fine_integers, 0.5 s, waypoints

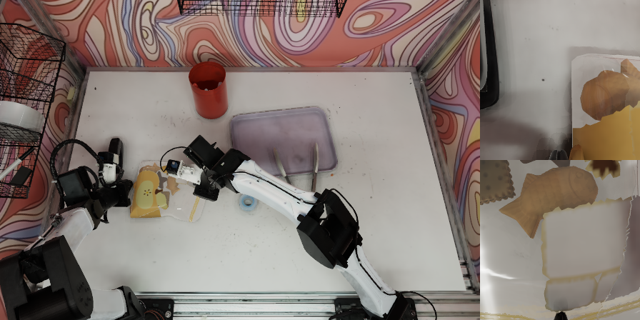R 329 148 27, 10 41 -91, 98 -22 1, 0. L 337 354 20, 61 -25 -75, -9 -96 26, 0. Camera 34 34 906, 39 0 -92, 0 -100 0
32869,14835,2720,-22148,-17731,-4922,0,33704,35416,1961,27108,41,9383,0

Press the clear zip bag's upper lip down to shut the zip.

32060,14300,962,-22406,-17877,-4204,0,33219,32915,1756,26886,223,9433,0
